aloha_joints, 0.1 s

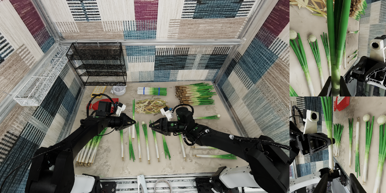R joints 35 83 39 17 -40 65, 260 2 155, 19 91 -36, 3 -37 -93, 36. L joints -11 83 50 -22 50 -31, 299 115 141, 19 -82 -54, -4 -55 83, 13. Camera -45 51 798, 63 -1 -78, -4 -100 -1
[-0.187, 1.455, 0.865, -0.382, 0.881, -0.542, 0.14, 0.610, 1.456, 0.683, 0.292, -0.694, 1.126, 0.39]

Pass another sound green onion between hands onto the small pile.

[-0.066, 1.375, 0.949, -0.923, 0.566, -0.136, 0.12, 0.580, 1.551, 0.968, -0.380, -0.597, 0.815, 0.39]
